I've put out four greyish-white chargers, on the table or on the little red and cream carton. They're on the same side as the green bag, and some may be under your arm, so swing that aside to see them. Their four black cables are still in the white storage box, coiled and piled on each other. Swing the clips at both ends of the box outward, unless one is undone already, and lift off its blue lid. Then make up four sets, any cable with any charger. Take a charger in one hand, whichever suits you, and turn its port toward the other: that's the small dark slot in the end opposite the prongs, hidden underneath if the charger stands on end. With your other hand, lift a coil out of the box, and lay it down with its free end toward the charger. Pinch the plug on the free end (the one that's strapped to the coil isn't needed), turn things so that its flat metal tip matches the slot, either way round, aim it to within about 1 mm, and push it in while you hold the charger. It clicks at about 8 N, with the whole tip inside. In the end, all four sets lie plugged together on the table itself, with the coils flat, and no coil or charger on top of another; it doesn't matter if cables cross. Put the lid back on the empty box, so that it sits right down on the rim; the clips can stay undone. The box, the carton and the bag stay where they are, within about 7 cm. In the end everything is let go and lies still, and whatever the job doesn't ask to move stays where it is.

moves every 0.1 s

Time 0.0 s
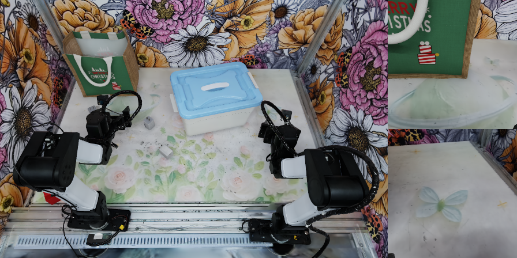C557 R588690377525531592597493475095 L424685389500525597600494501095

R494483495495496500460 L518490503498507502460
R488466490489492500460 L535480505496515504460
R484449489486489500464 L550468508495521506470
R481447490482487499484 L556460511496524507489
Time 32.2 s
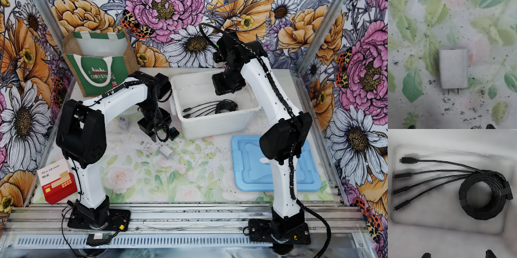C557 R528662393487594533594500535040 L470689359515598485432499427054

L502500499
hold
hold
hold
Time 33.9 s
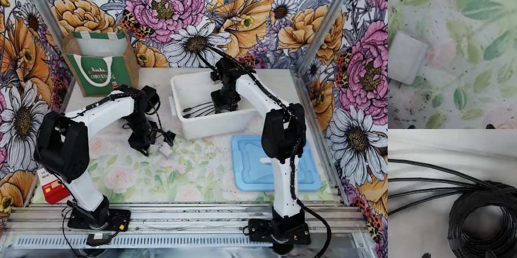C557 R530691399488594531592499539040 L461692346515597483480486403054

R500532504 L499497502492434511500
R499529500 L499497502490425512500
R500527499 L499497502489420513500
R500518500 L499497502489417514500
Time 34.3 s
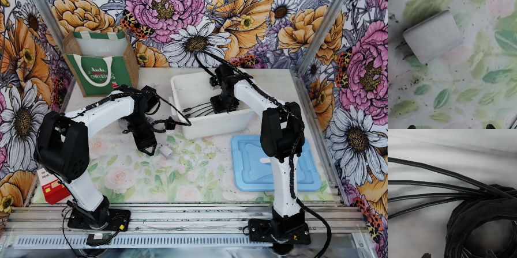C557 R530699400488594531592499540040 L461692345515597483547478414054

R500511500 L499497502489416514500
R500507499 L498497502489416514500
R501506497 L498497502489416514500
R501507496 L498497502489415515500
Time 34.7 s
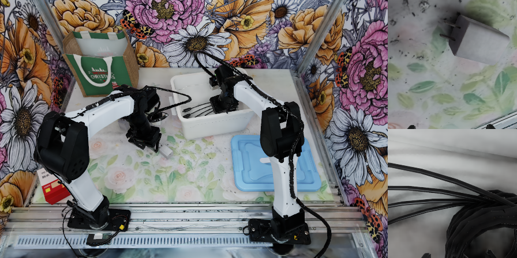C557 R529699401487594533592499540040 L462692345515597482595481476054

R501507495 L498497503489415515500
R502506495 L504501507488431511500
R501504497 L511505511489447506500
R501502499 L516509515489460502500
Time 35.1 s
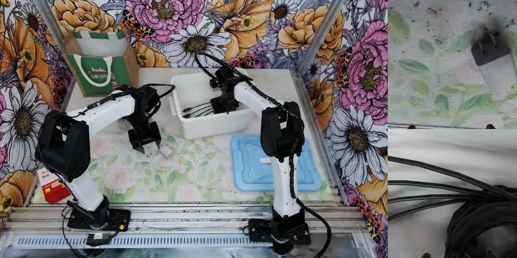C557 R530701400486594531592500540040 L464692345517596479592492539054

L519512519489466500500
L520512521490469499500
L521510521491471499500
L520510519491473499500
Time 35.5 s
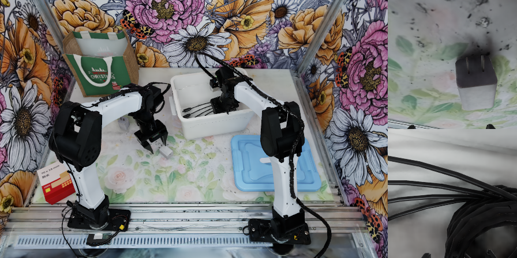C557 R530701400486594531592500540040 L470696349525593473577498564054

L519511518491474499500
L514515513494481499500
L509517510497488500500
L505517508500493501500
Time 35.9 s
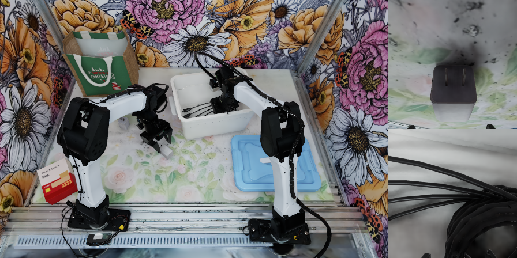C557 R530701400486594531592500540040 L475700352532590472565501576054

L502519504500495502500
L500519501500497502500
L499515501500497502500
L499514501500498502500
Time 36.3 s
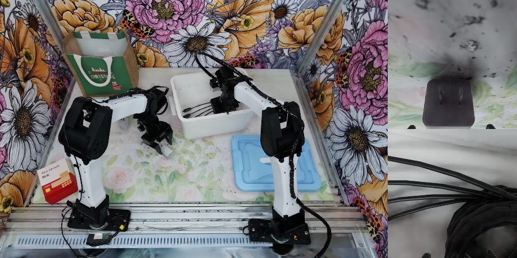C557 R530701400486594531592500540040 L475703353533590473564500577054

L499514501
L499515500500498503500
L498516499499498503500
L499514499499499503500
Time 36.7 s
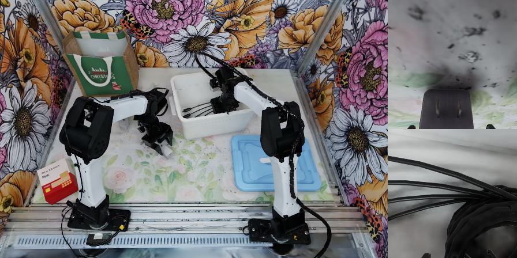C557 R530701400486594531592500540040 L475706353534590473563500578054

L499511499
L498509499
L498508499
L498507499
L498507498
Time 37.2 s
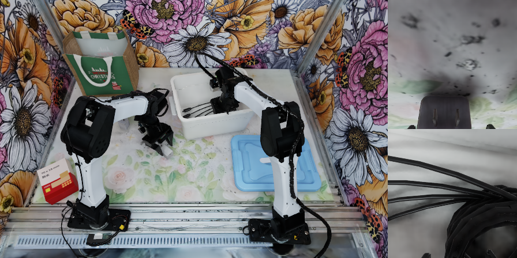C557 R530701400486594531592500540040 L475707353533590473563500578054

L498506498
L498505499
L498503500
L498502501
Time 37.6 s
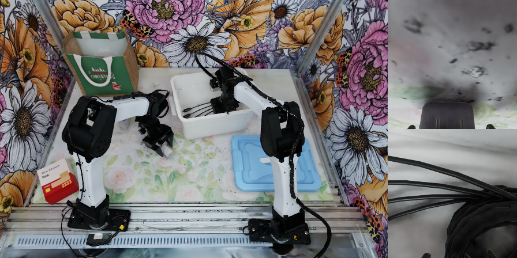C557 R530701400486594531592500540040 L475708353532590472563502578054

L498501501
hold
hold
hold
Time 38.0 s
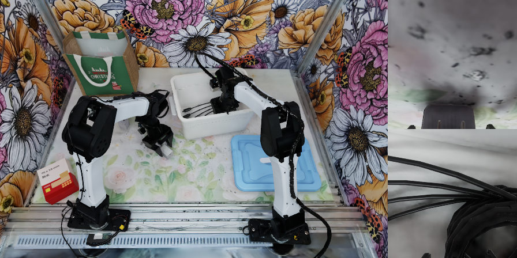C557 R530701400486594531592500540040 L475708353531591473562502578054

hold
R500499500500500500460 L500500500500500500460
R500500500500500500460 L500499500500500500460
R500500500500500500483 L500499500500500500465
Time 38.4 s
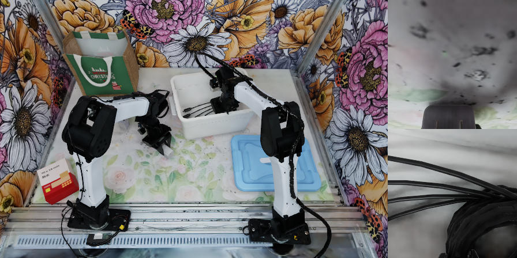C557 R530701400486594531591501540016 L475708353531591472562502578034

R500499500500500500485 L500500500501500500467
R500499500500500500485 L500500500501500500467
R500499500500500500485 L500500500501500500467
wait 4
R500485500 L500495501
R500469500 L500490501
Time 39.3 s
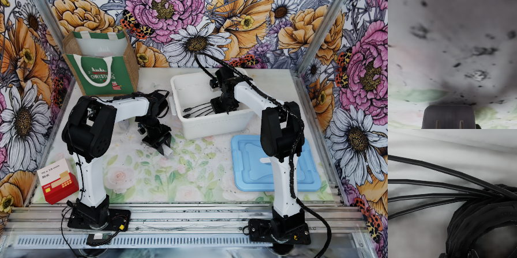C557 R530700399486594530591501540016 L475708353531591472562502578034

R500455501 L499485502
R499460502 L499485502
R501461499501500501490 L498480502
R502461495500500500490 L498476503
